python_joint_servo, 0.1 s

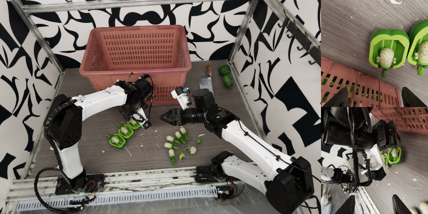R joints 28 50 35 -19 -38 27, 196 -85 211, 30 84 -45, 50 -53 -68, 51. L joints -43 109 83 -53 -17 103, 306 66 94, 30 11 -95, -55 83 -8, 75. Camera -186 -45 841, 57 -3 -82, -7 -100 -2
right.servo_j([0.482, 0.871, 0.614, -0.339, -0.665, 0.480])
right.gripper.move(0.051)
left.servo_j([-0.756, 1.904, 1.447, -0.933, -0.305, 1.801])
left.gripper.move(0.075)

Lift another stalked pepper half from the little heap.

left.servo_j([-0.753, 1.949, 1.417, -0.951, -0.313, 1.821])
